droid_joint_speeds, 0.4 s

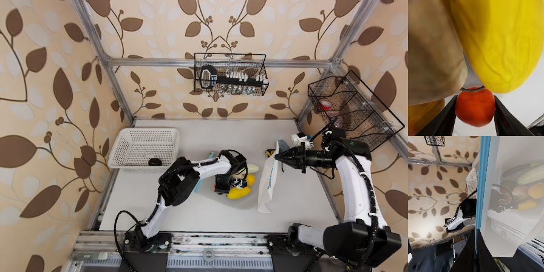R joints -15 73 79 -85 -65 12, 239 -210 324, 30 86 -41, -15 -38 -91, 3. L joints -54 126 95 -64 -3 39, 243 -12 30, -1 9 -100, -100 7 2, 55. Camera -123 62 889, 63 1 -78, 1 -100 0

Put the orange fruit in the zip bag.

[0.00, 0.00, 0.00, 0.00, 0.00, 0.00, 1.00, 0.00, 0.00, 0.01, 0.00, 0.00, 0.00, 0.45]
